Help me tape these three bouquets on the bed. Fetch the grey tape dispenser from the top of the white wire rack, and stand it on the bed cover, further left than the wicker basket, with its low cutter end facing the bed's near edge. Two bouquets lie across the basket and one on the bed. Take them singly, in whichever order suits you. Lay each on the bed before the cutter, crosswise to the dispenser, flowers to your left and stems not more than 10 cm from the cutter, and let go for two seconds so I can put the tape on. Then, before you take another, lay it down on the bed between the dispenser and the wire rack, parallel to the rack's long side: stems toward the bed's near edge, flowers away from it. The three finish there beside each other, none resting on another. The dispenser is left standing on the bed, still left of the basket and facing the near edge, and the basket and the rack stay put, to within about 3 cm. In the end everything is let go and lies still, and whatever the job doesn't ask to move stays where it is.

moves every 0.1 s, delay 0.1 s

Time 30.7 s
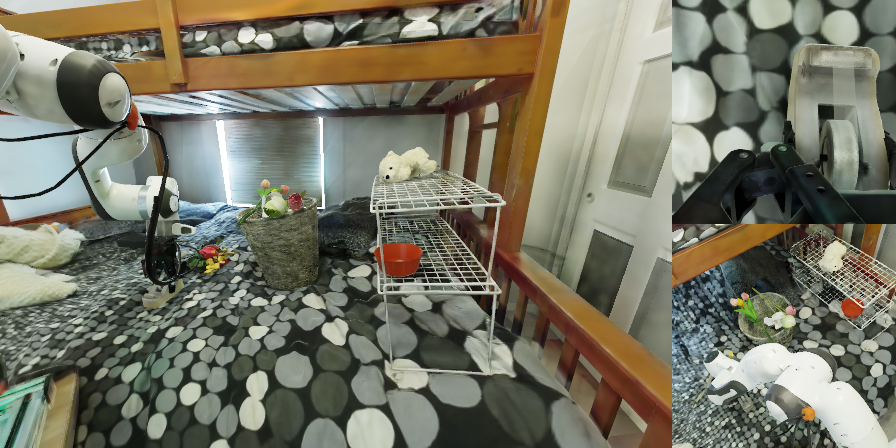C517 R371612434496597475401500516050e401477357

R497516505
R496517506
R496517506
R496516507
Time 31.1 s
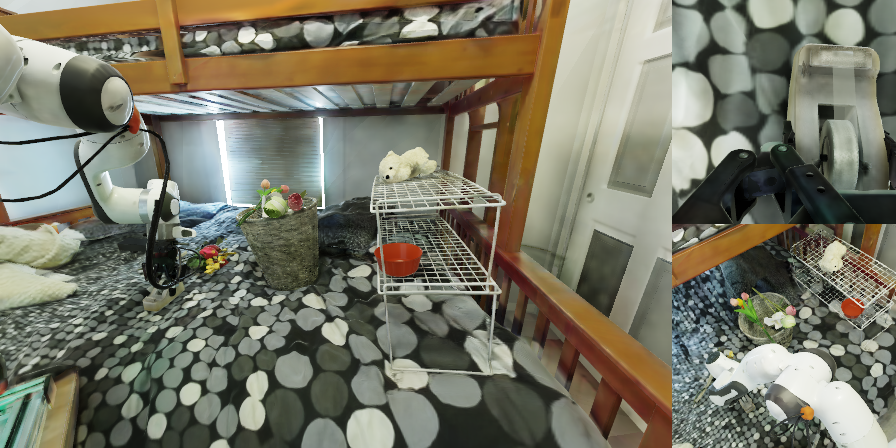C517 R371614434496597475401500516050e401479357

R496518507
R496521507
R500500500
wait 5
R500500500500500500529
R500500500500500500529
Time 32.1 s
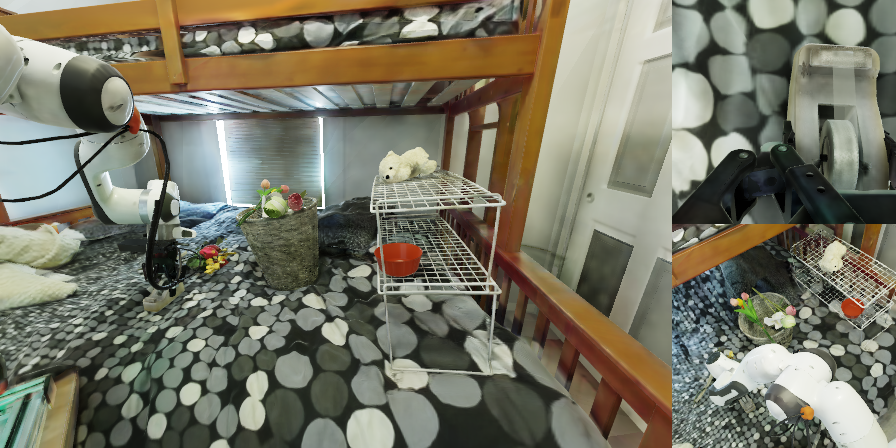C517 R371614434496597475401500516050e401478357

R500500500500500500529
R500501500500500500522
R499503499499500500512
R499503498
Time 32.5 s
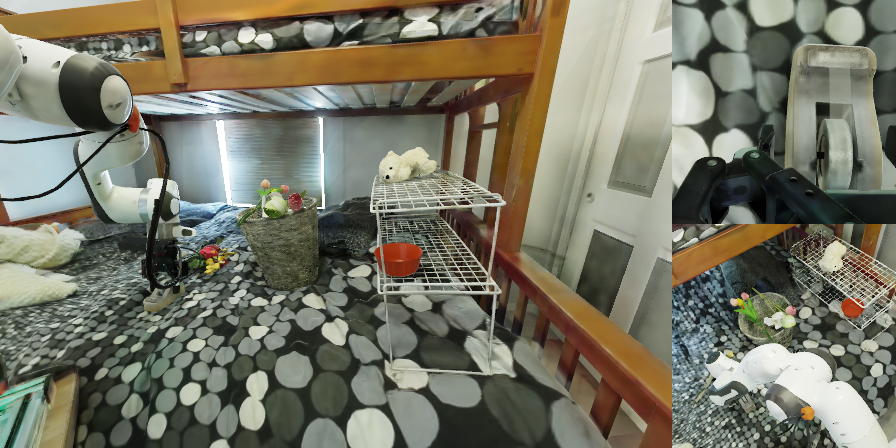C517 R371614434496597476401500516078e401478357

R499503499
R499503500
R499503500
R499502500
R499502500
R499502500
R499502501
R500478503501500500500
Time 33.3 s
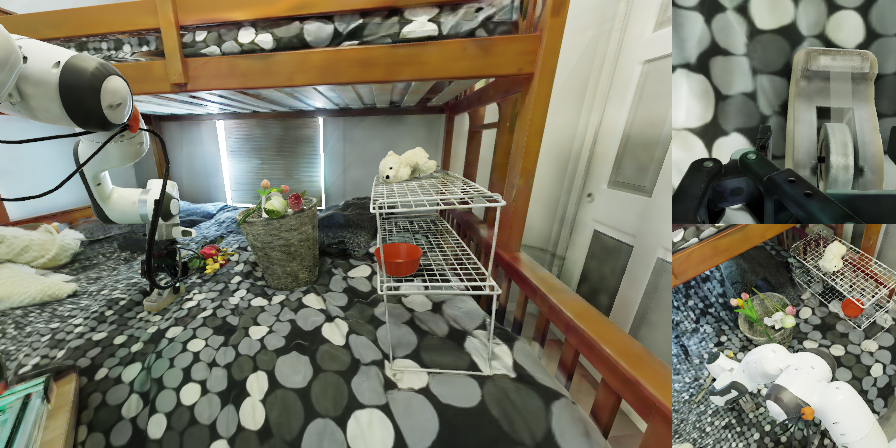C517 R371614434496597475401500516079e401478357

R500453506503500500500
R504430506505500499500
R507413503506500499500
R512408495507500499500
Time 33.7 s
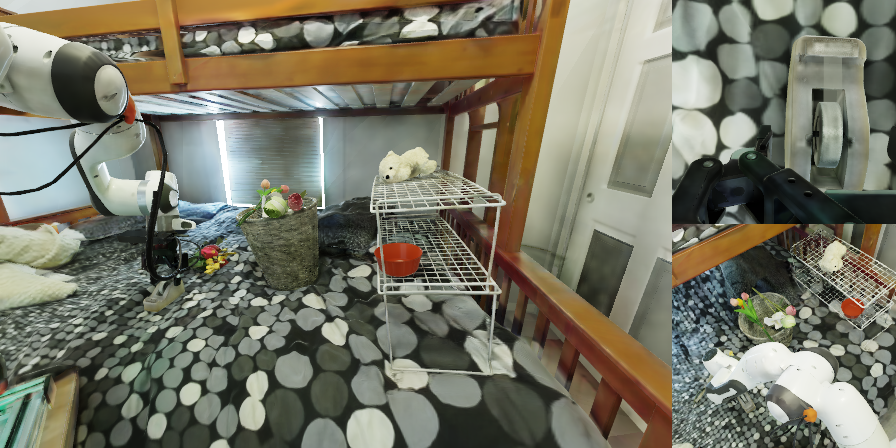C517 R371605437497598479401501516079e401473354

R518409487507500499500
R522413482508500500500
R524416479508499500500
R526418479508499500500
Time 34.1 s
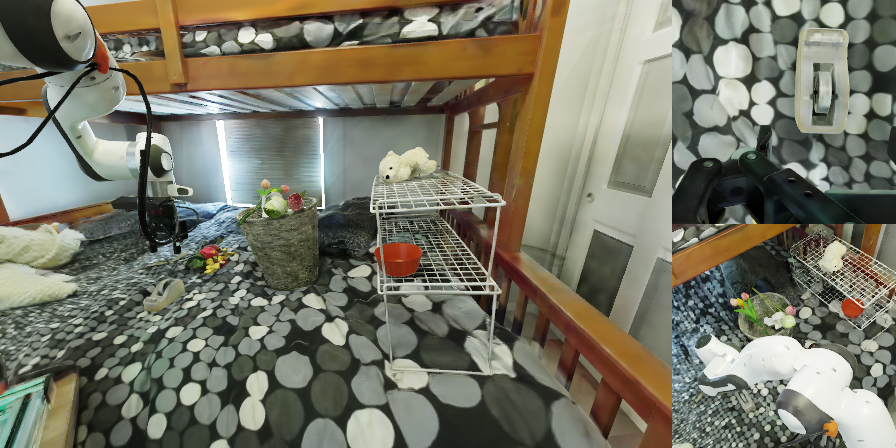C517 R376580439499599487402501517079e401459343

R526419479508498499500
R531423485509498499500
R535426490509498499500
R544435499510498499500
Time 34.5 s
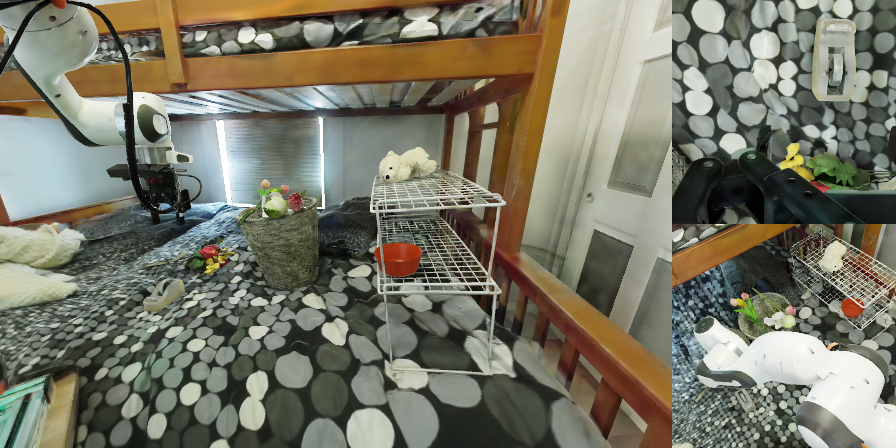C517 R384557438500600497402500518079e402448329

R551444506510498499500
R550460512509498499492
R547474515508498499492
R542482521508498500493
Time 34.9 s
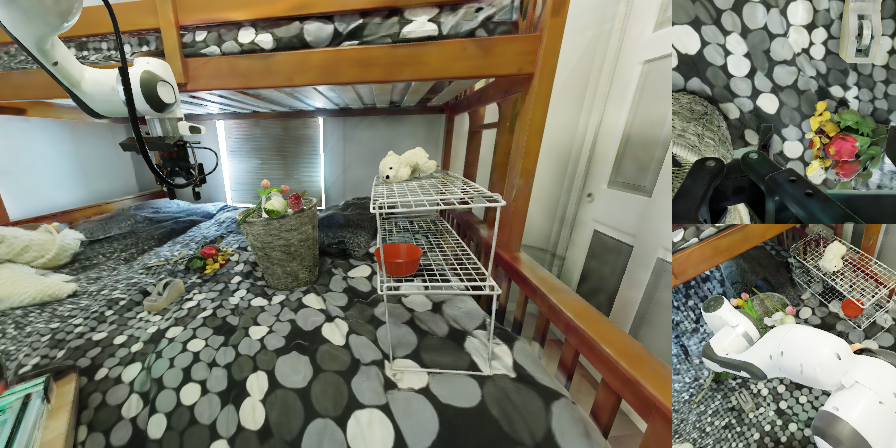C517 R399540441502600506402501518074e403443320

R528488519507497500500
R528492523507497500495
R530495527507497501495
R536497533507497501500
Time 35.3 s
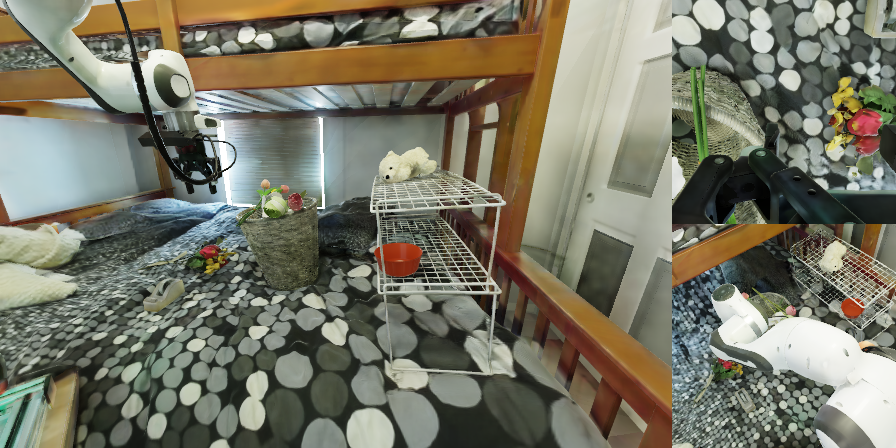C517 R410537445503599512402501518068e405443320

R530499529506498501500
R532500532506498500500
R532500534506498500500
R535499536507497500500
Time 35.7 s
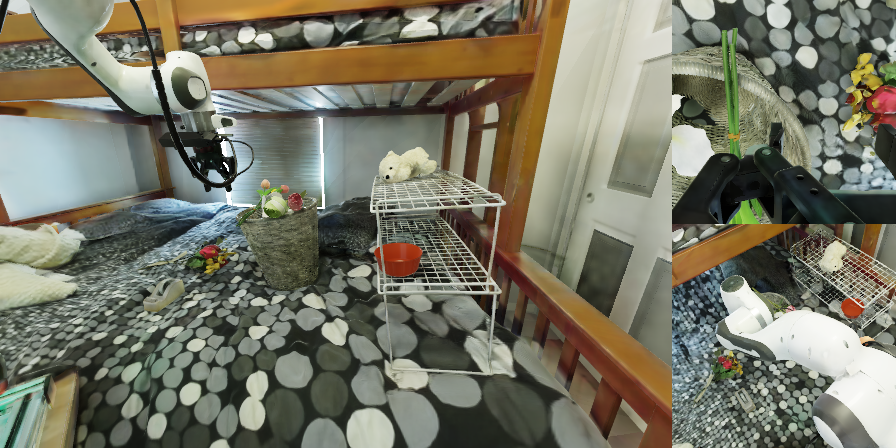C517 R419536451504599516402501518066e408444323

R531499532506497500500
R530500529506497500492
R525500527505497499492
R522499525505497499493
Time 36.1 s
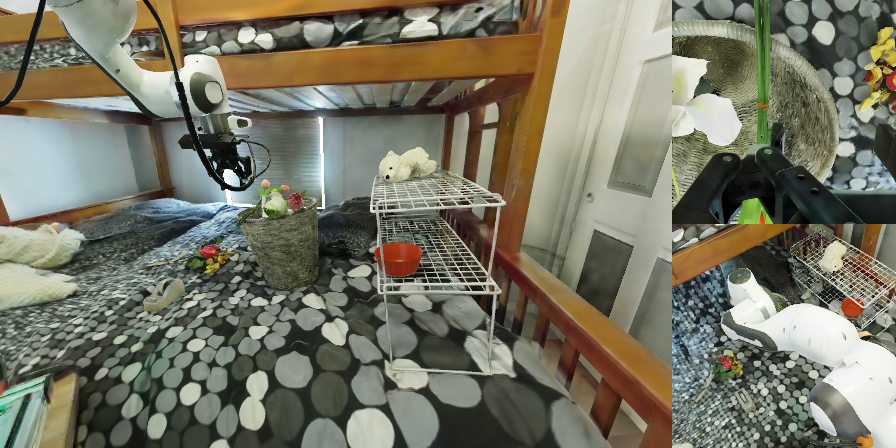C517 R428536458504598520402500518061e411447327

R519498523505497499500
R517498521504498499500
R516498518504498499500
R514498517504498499500
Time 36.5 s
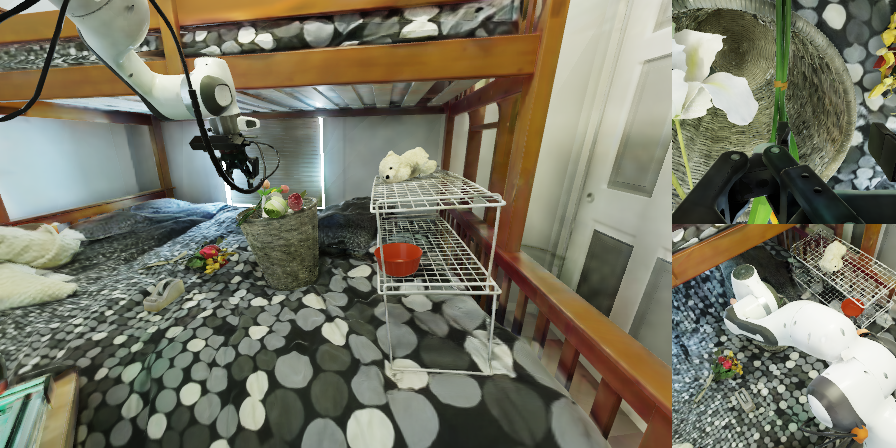C517 R433537462504597523402500518058e413449330

R513498516504497499500
R513498515504497499500
R513498515503497499500
R511498513503497499500
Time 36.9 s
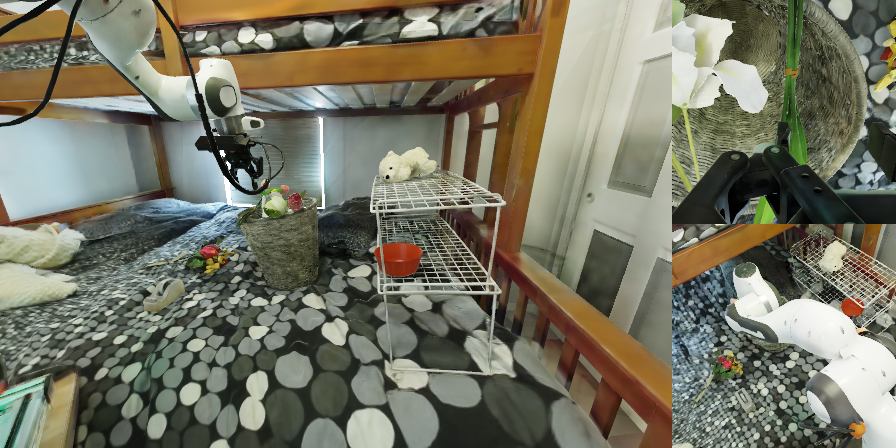C517 R435537464504597524402500518058e414450331

R508499512503498499500
R506499510502498499500
R505498509502498499500
R505498508502498499500
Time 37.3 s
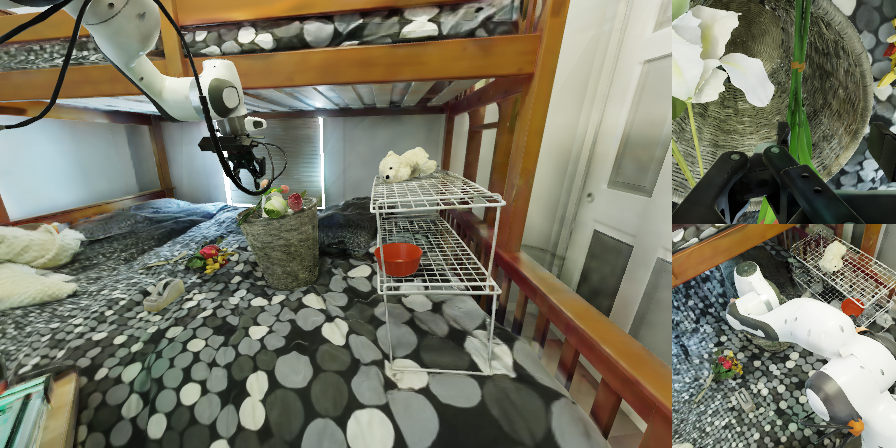C517 R437537465504597525402499518058e414451332

R504498508502498499500
R504499507502498499500
R503499505
R502500503
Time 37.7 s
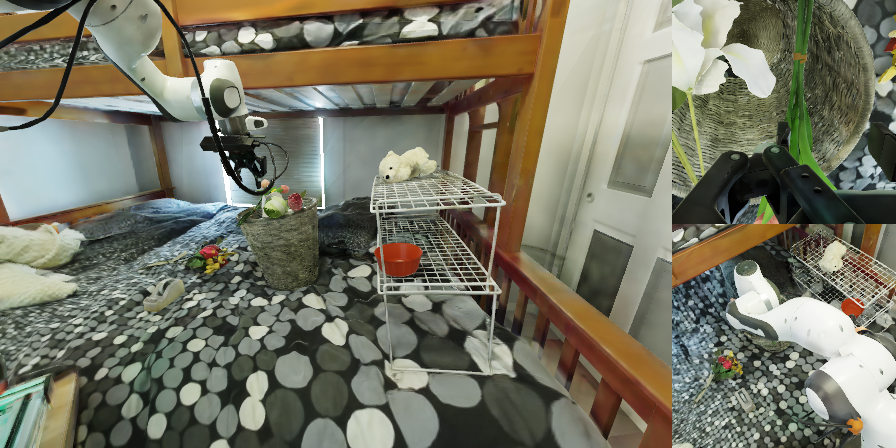C517 R437536467504596526401500517058e415452332

hold
hold
hold
hold
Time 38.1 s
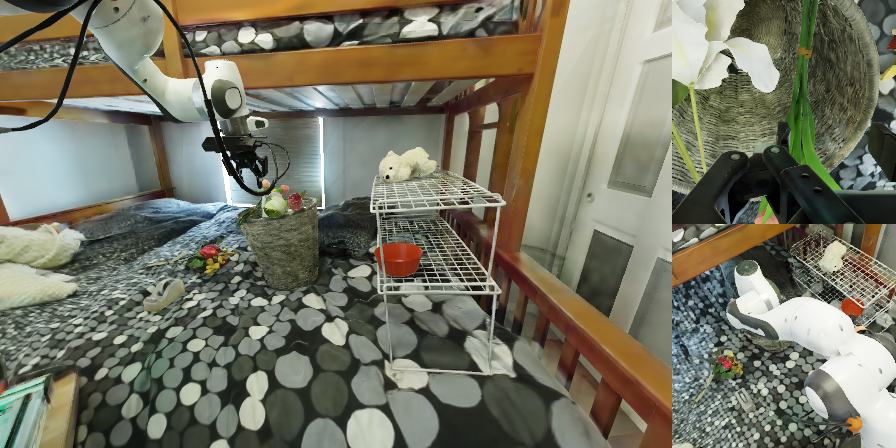C517 R438536467504596527401500516058e415452333

R507512503497501504487
R514524508495502508487
R517528509494502510489
R511537512495501509500
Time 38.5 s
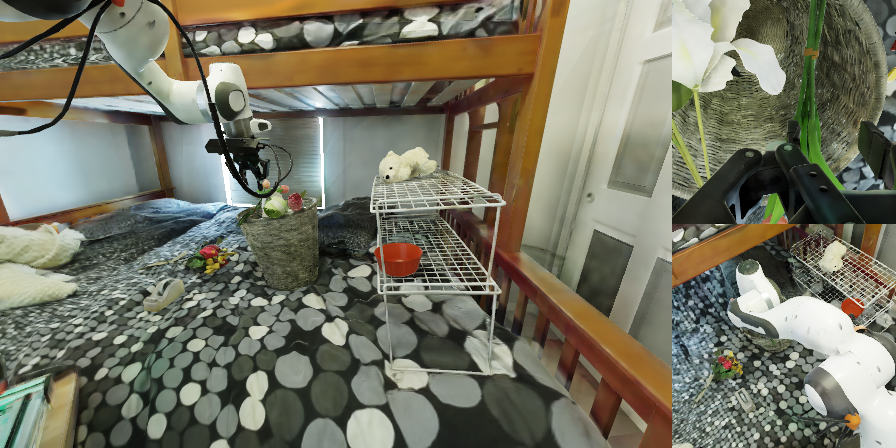C517 R440539468503597525401499517044e417454335

R503542513496500506500
R495531510497500505500
R491525509499500504500
R492519509
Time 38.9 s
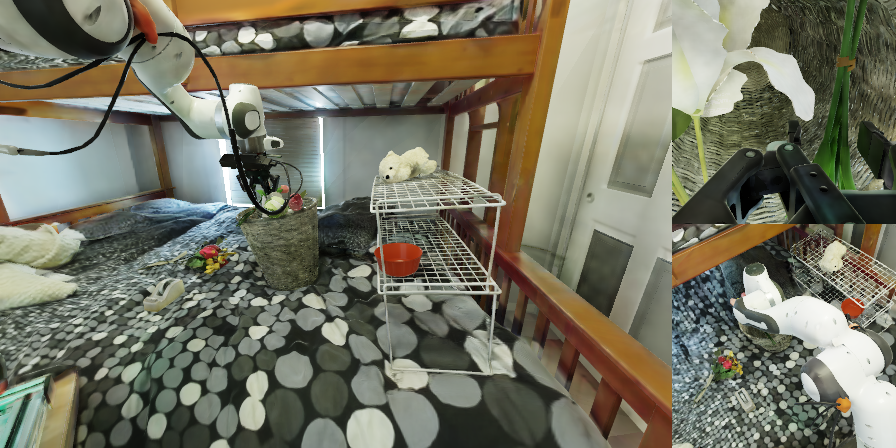C517 R444551470499598521402495518044e421461341

R493513507
R494510506
R494506504500500501460
R495502504500500501460
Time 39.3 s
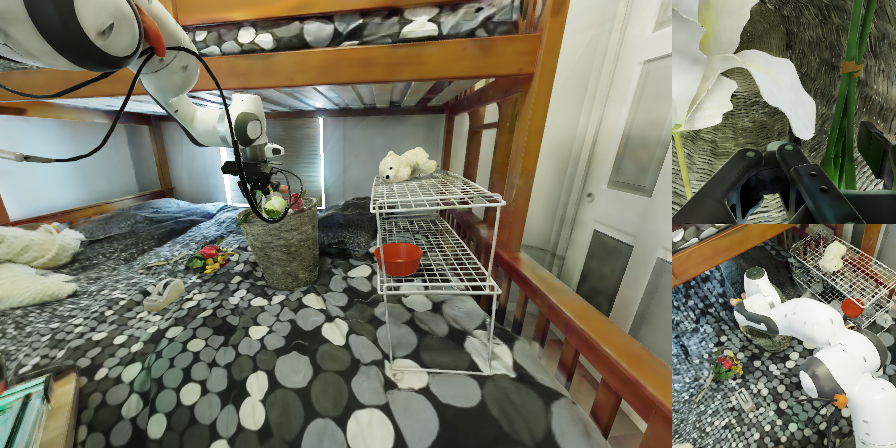C517 R443556472498598521402494518043e421463343

R495500503500500501460
R495499502500500501469
R495499502500500501479
R496500501500500501484
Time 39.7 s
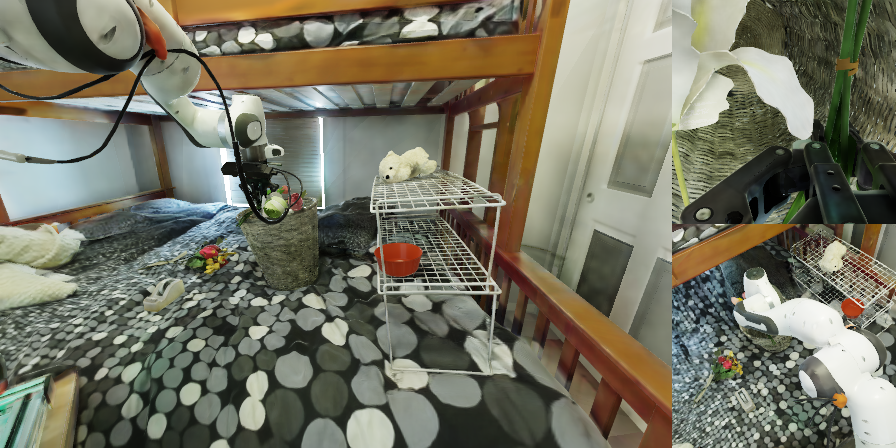C517 R443556472497598521402493518016e422464343

R496500501500500501485
R496500501500500501485
R497500500
hold
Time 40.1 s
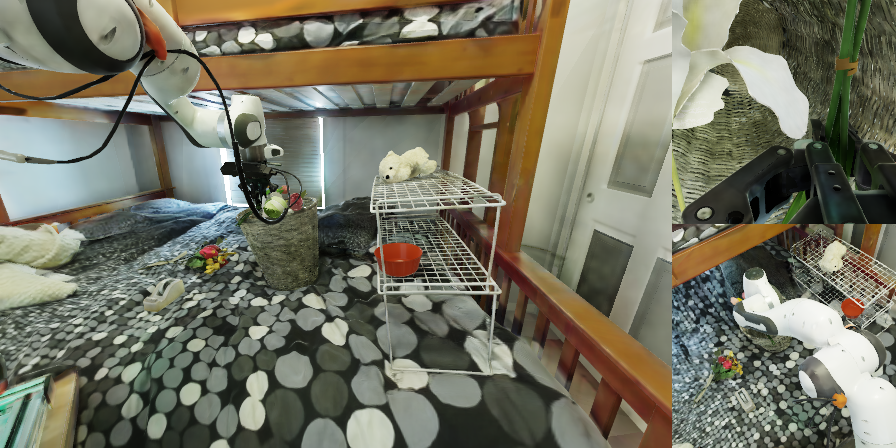C517 R442556472497598522402493518015e421464343

hold
hold
R500488496
R498477493
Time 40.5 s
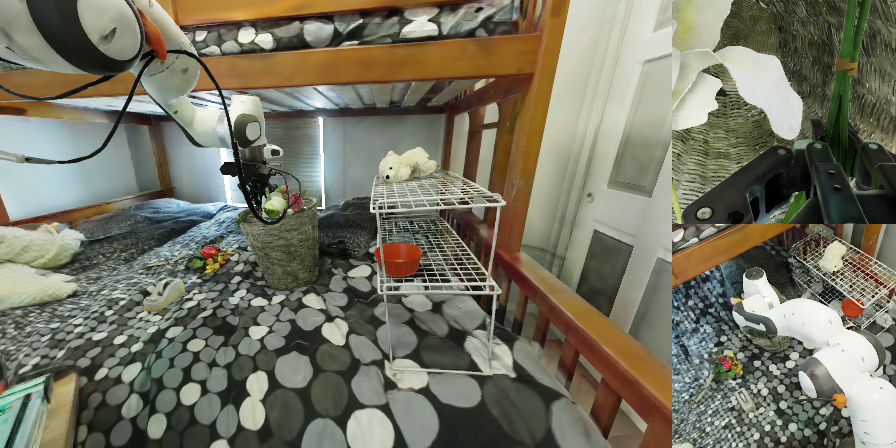C517 R442556473496598522402492518015e421464343

R495459487
R492444480
R492452480
R494466482
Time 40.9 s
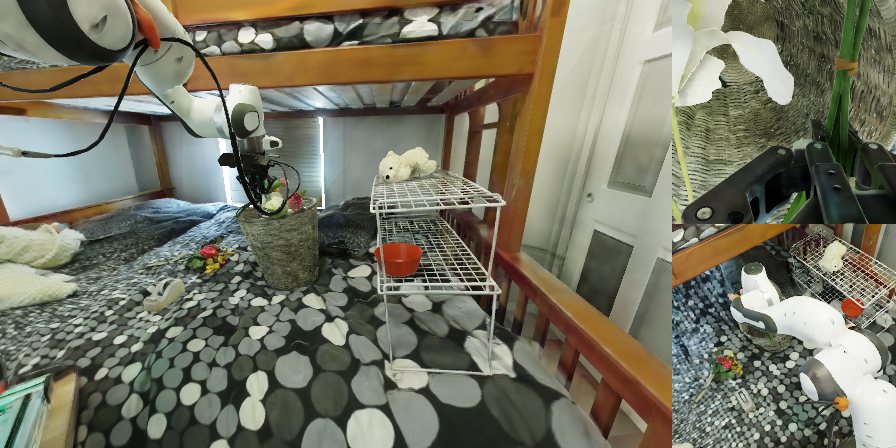C517 R441547472496597523402492518015e420461341

R495484484
R497497486
R497502487
R497501488
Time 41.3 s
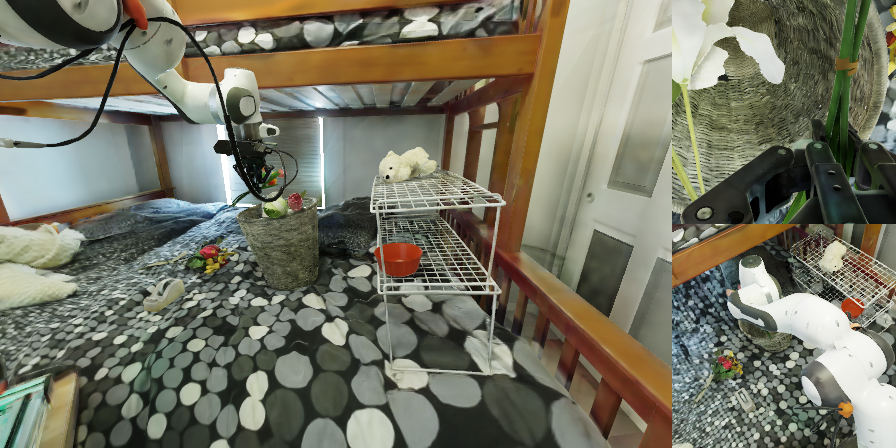C517 R440541471497597523402492518015e419458339

R498499489
R499496491
R500496494
R500497496
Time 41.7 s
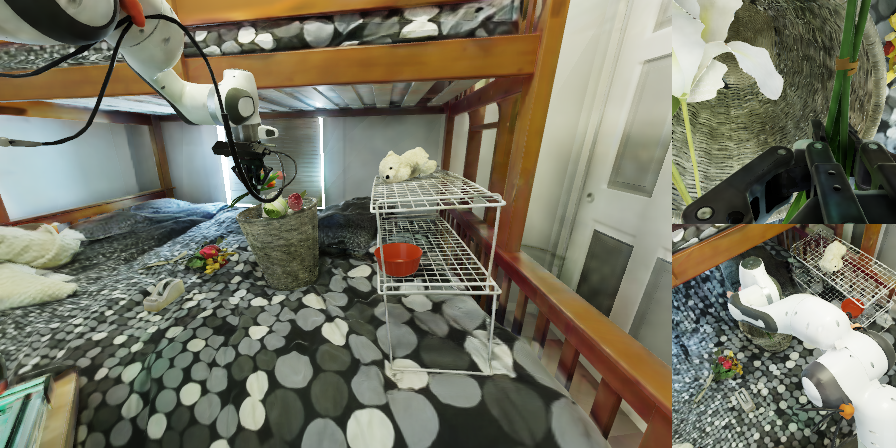C517 R440541469496598521402493517015e419457338

hold
hold
R500501502
R500501502
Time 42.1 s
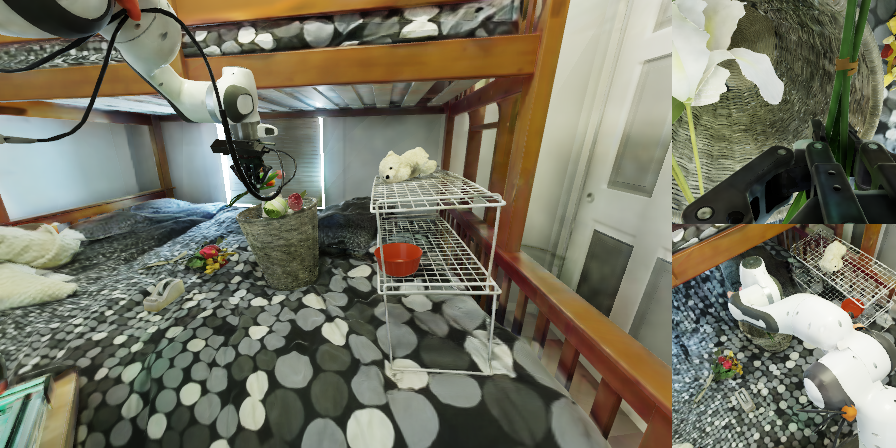C517 R440541468496598521402493517015e418456337

R501501503
R501501503
R501501503
R501501503
R501501503
R501501503
R501501503
R501500503
R501501503
R501500503
R501500503
R501500503
R501500502
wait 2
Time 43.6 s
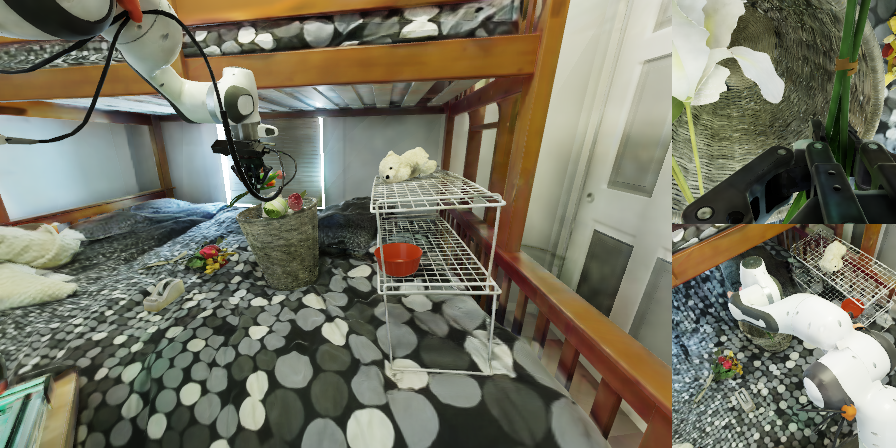C517 R440541468496598521402492518015e419457337

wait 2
R488500491500495499490
R476500481500489499490
R469500473500485498490
R464499463500482498490
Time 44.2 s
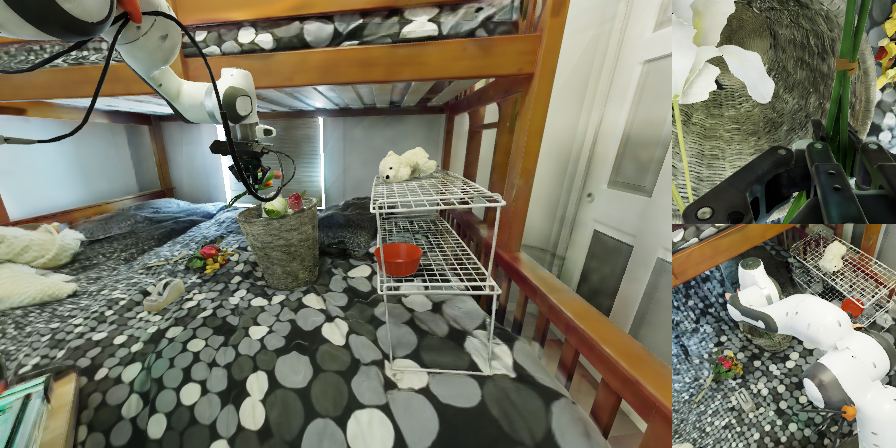C517 R437541468495598521401492513014e418456337

R463497456500481497490
R465496454501482498490
R464496452501481498490
R464497450501481498490
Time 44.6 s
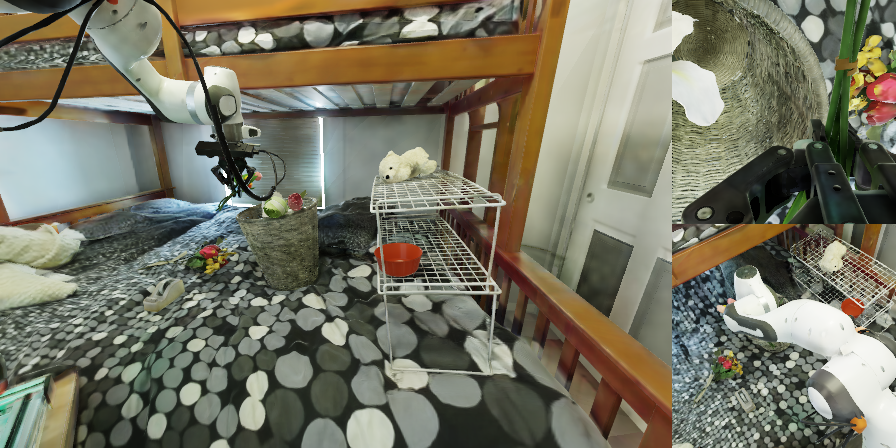C517 R426541461493598520400494495014e415451331

R466498451501482498490
R465500451501482498490
R465501451502481498490
R468502454502482498490
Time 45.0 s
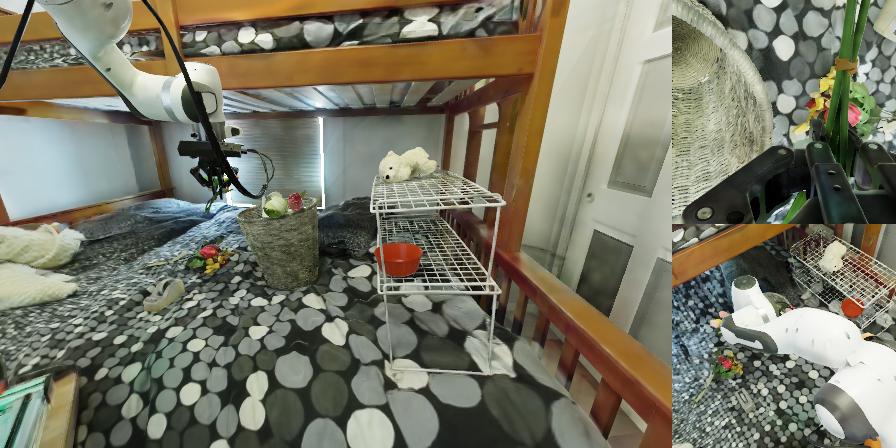C517 R414541452490598519403495476014e411445324

R468505454502482498490
R467508455502481497490
R470509457502482497490
R469512458502482498490
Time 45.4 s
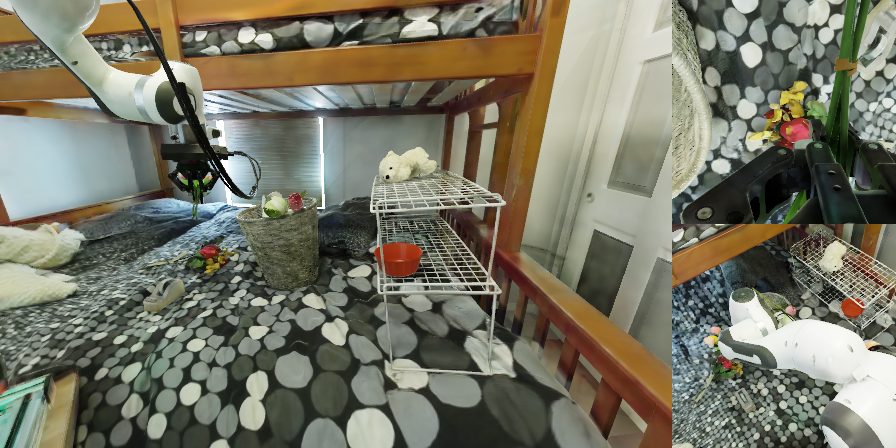C517 R403543443488598518409496458014e406441317

R469514459502482498490
R471515462503483498490
R470518463503483498490
R469521464503482498490
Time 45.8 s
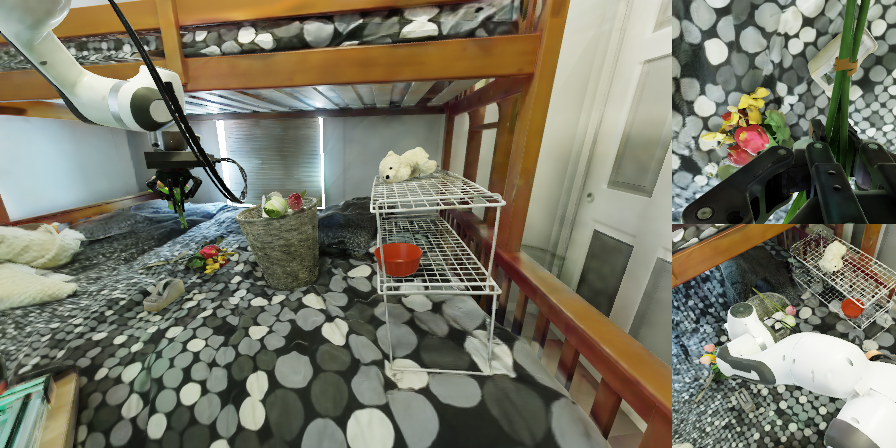C517 R393547435485598516418497443014e403439313

R470522465503483498490
R470525467503483498490
R471527469503483498490
R471529470503483498490
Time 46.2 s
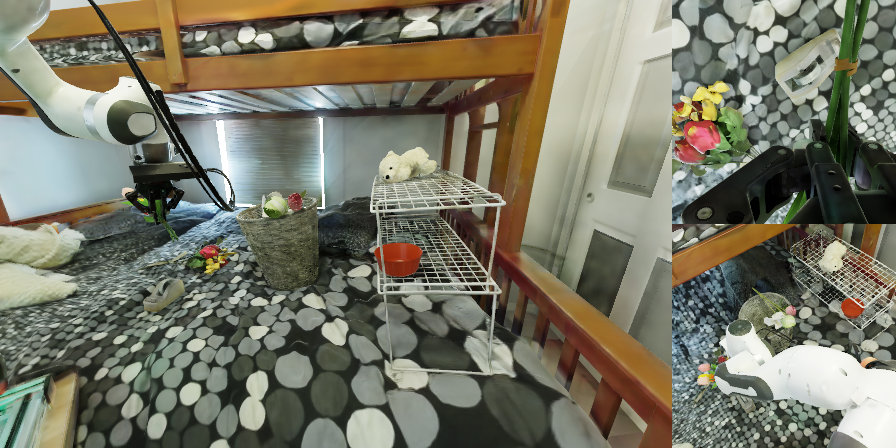C517 R382554428483597515430498429014e400439311

R481521476502488498490
R482524478502488499490
R481527480503487499490
R476534479503485500490
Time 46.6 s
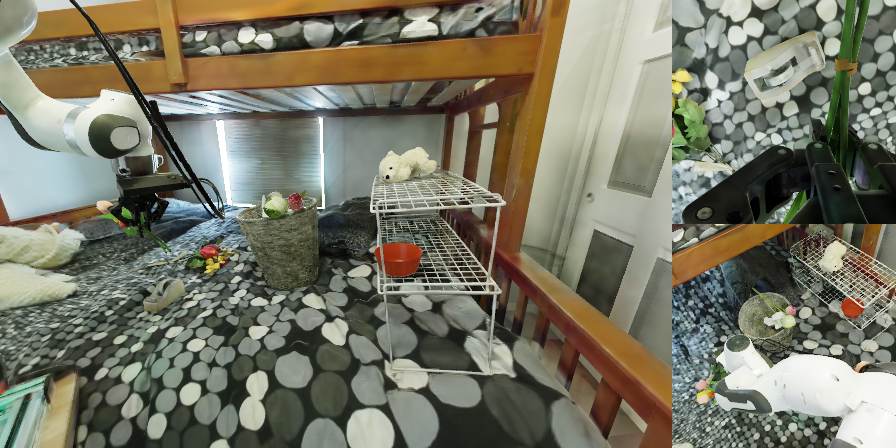C517 R374560422482598513441500420014e399439311

R481529482502489500490
R480531483502488500490
R479532484502487500490
R476536482502485500490
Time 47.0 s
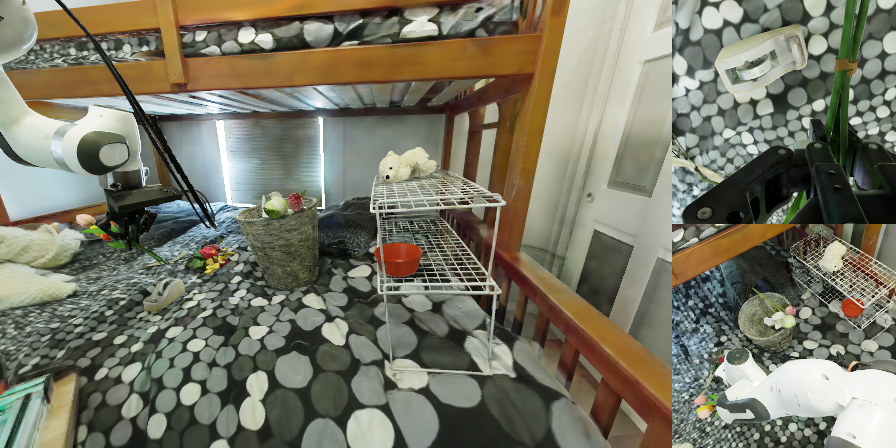C517 R367568418481597512451501413014e399440314

R482530485502489499490
R483533486502489499490
R483536487502488499490
R480541486502486499490
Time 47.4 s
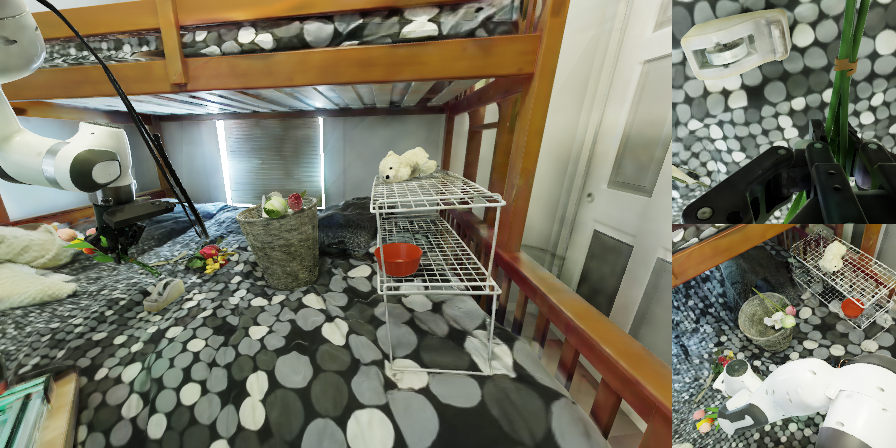C517 R360576415479597511462502408014e400442320

R485534488501489499490
R486537490501491499490
R488540493502491499490
R487545495502491499490
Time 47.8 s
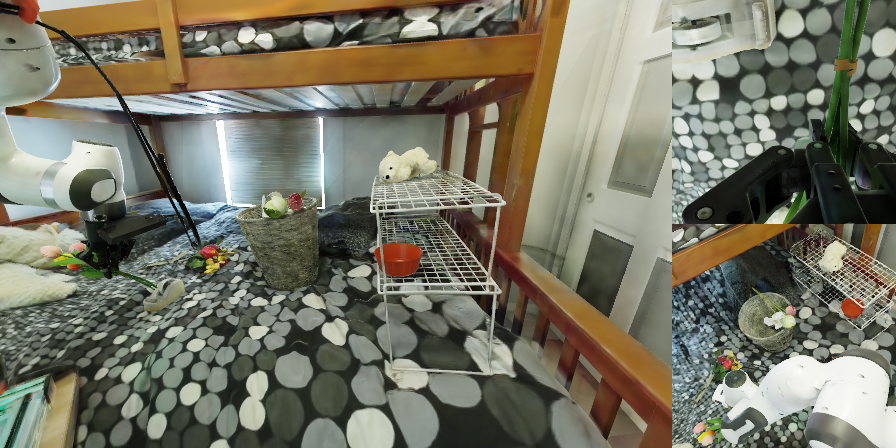C517 R353586412478597509472503404014e401446327

R491537496501494499490
R492539499501495499490
R494538502501497499490
R495538503501497499490
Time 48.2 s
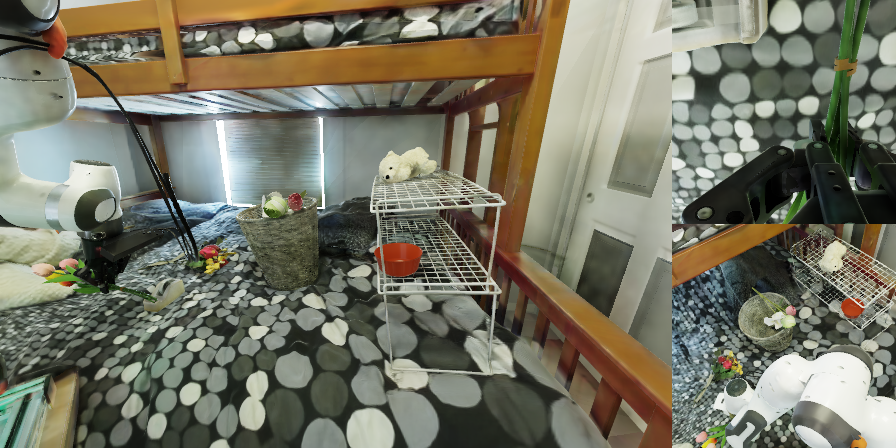C517 R349596411477597509480504402014e401452335

R495535501
R497531501
R500526501
R502521501
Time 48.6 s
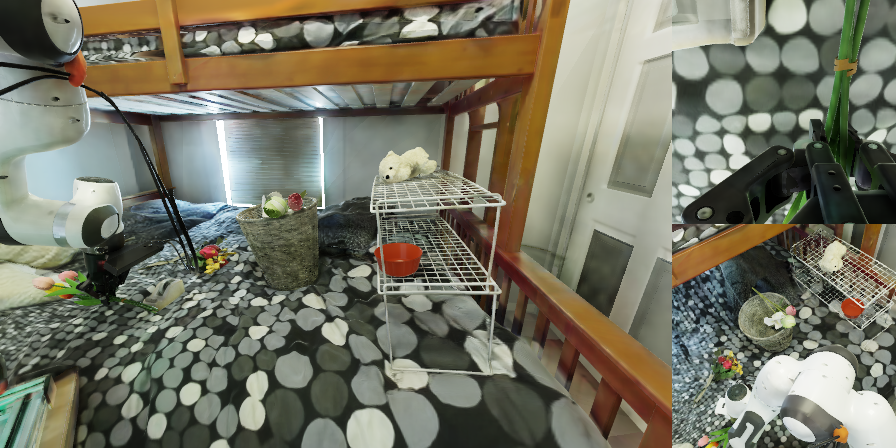C517 R347605411476597508482504402014e400458342

R503517500
R504515500
R504513499
R504513499
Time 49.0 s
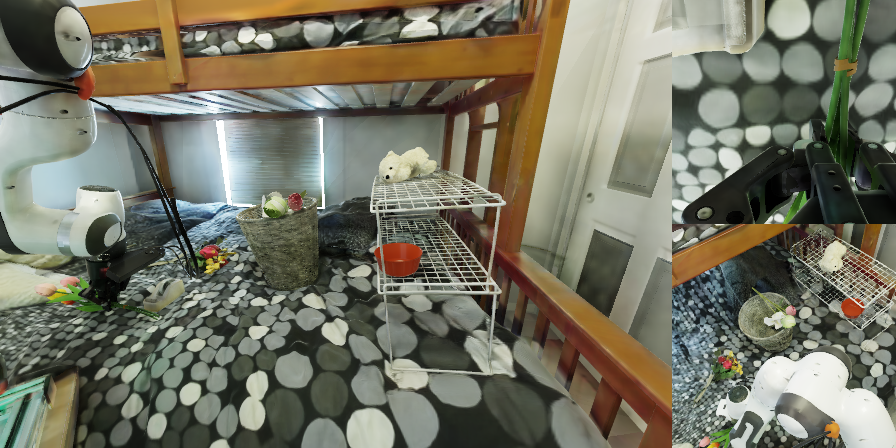C517 R346610412476597508482504402014e399461345

R504513499
R504510499
R504507499
R505504498
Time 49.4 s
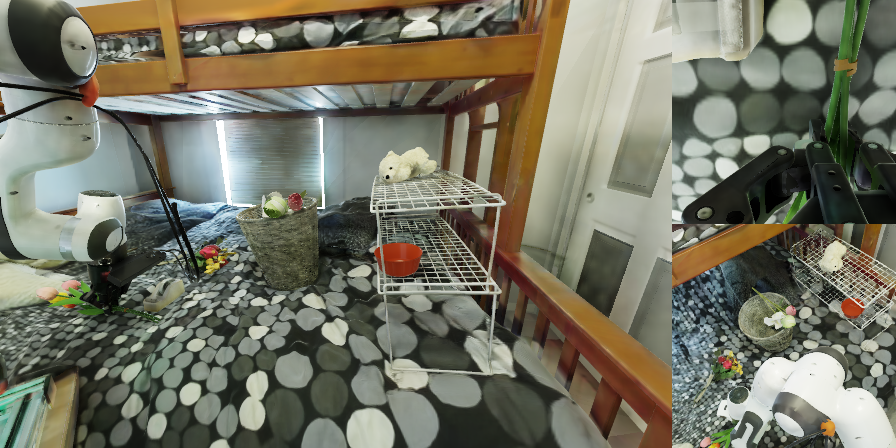C517 R346613412476597508482504402014e399463347

R505503498
R504502498
R503501497
R503501496
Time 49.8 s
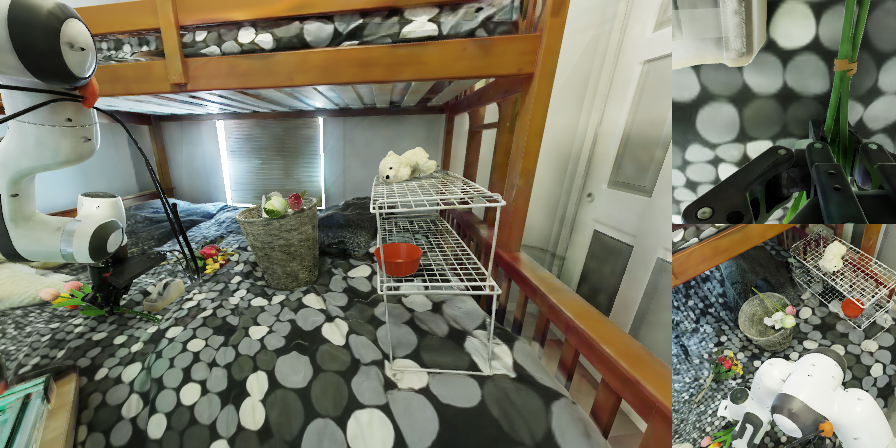C517 R347614412477597509482505402014e398463347

R503500496
R503500496
R503500496
R503500496
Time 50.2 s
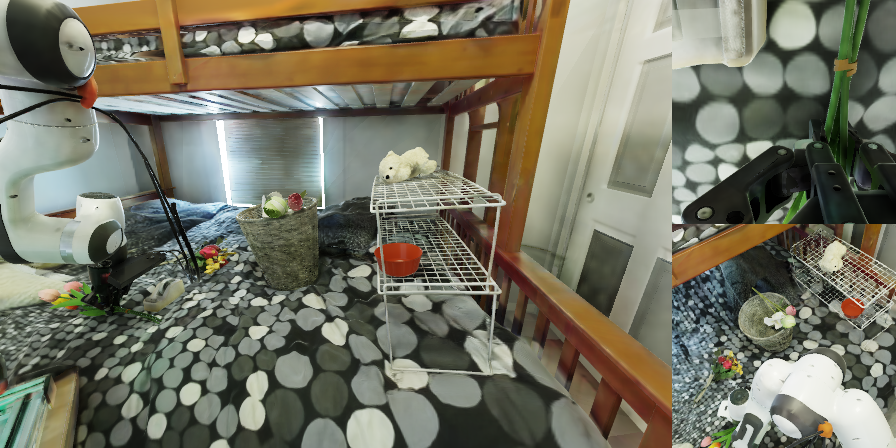C517 R347614412477597509482505402014e398463347

R503500497
R503500497
R502499497
R502499498
R502499498
R502498500
R501497502
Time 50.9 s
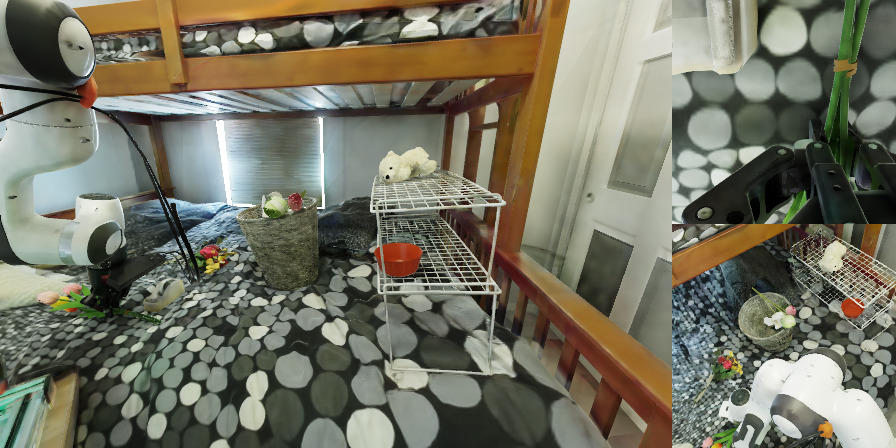C517 R347614411478597509482505402014e398463347

R500497502
R500498502
R499498502
R499498502
R498498501
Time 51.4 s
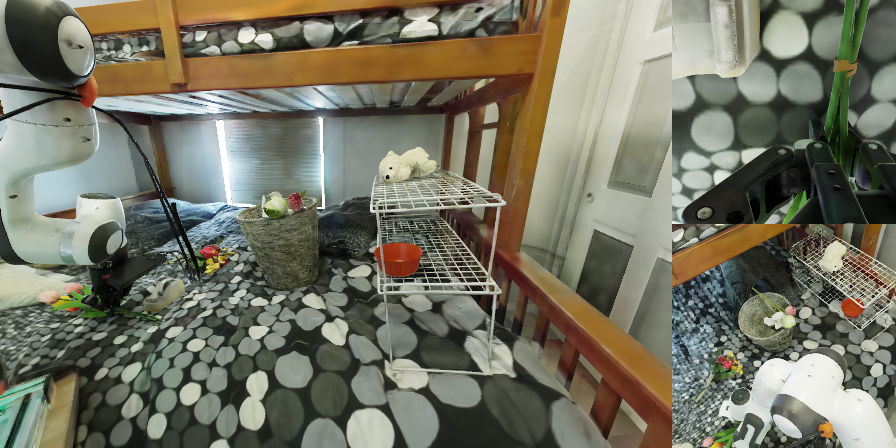C517 R348614411478597509481505402014e398463347

R498499501
R497499500
R497499500
R497500500500499500540
R497500500500499500540
